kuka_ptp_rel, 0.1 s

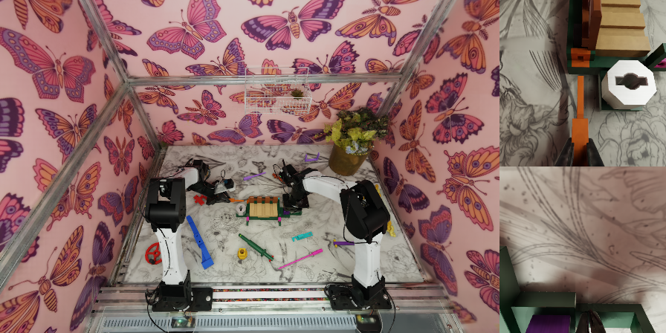R joints 29 117 82 -54 0 28, 328 -115 21, 0 3 -100, 1 -100 -3, 0. L joints -2 122 81 -50 45 89, 379 169 38, -3 -71 -70, -100 2 2, 13. Camera -120 61 885, 63 1 -78, -1 -100 -2

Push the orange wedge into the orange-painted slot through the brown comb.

R: PTP_REL {A1 0.06, A2 0.05, A3 -0.13, A4 0.09, A5 0.10, A6 0.06}
L: GRIP(0.0)
